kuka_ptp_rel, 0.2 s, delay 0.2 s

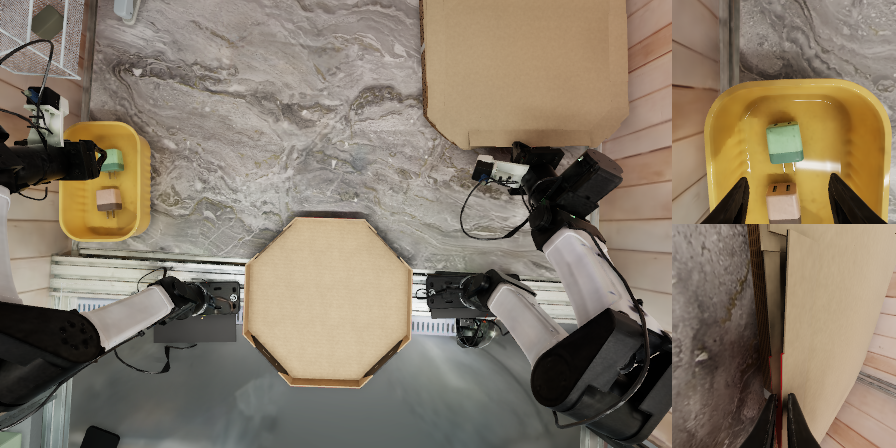R joints -27 74 21 9 -20 -109, 300 -393 46, 75 0 -66, 66 -1 75, 10. L joints 33 87 64 -47 7 33, 296 466 105, 33 7 -94, -2 -100 -9, 57. Camera 139 -13 739, 2 0 -100, -3 -100 0

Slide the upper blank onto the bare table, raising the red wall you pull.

R: PTP_REL {A1 0.04, A2 0.09, A3 -0.01, A4 0.11, A5 0.05, A6 0.03}
R: GRIP(11.3)
L: GRIP(58.2)
